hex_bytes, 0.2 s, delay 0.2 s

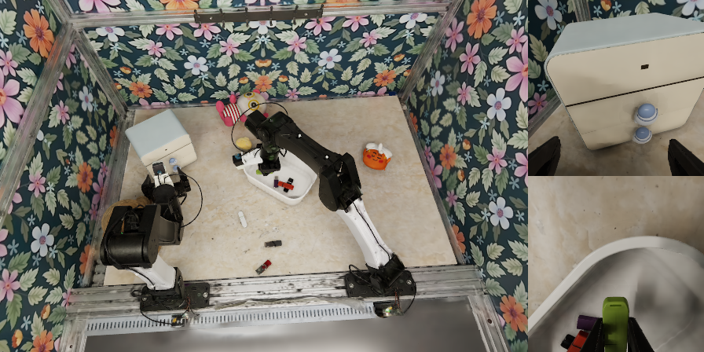R -9 934 542, -15 99 -4, -16 1 99, 18. L -340 893 503, -34 23 91, 94 8 33, 92. Camera 994, -1 87 49, 100 1 0

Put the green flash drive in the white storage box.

7F580A81E7EC81C801FFF800800800800800800000
